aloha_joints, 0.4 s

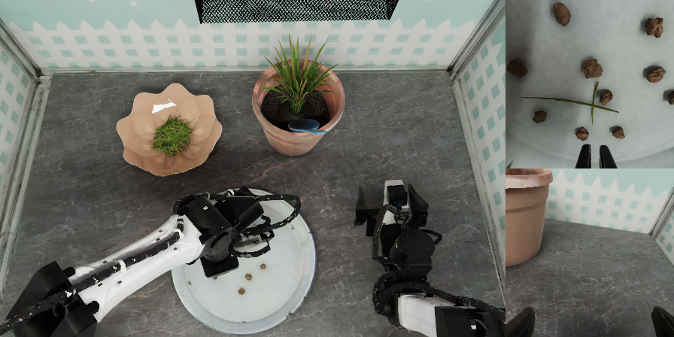R joints 0 87 11 65 2 -9, 360 -310 109, 98 -3 -22, 0 -98 17, 94. L joints -48 109 80 -61 0 24, 231 46 64, 0 1 -100, -95 -32 0, 5. Camera 58 -34 916, 40 1 -91, 0 -100 -1
[-0.844, 1.905, 1.392, -1.058, 0.003, 0.416, 0.05, -0.003, 1.526, 0.184, 1.136, 0.033, -0.162, 1.00]

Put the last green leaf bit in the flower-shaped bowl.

[-0.839, 1.933, 1.409, -1.046, 0.008, 0.045, 0.09, -0.003, 1.526, 0.184, 1.136, 0.033, -0.162, 1.00]
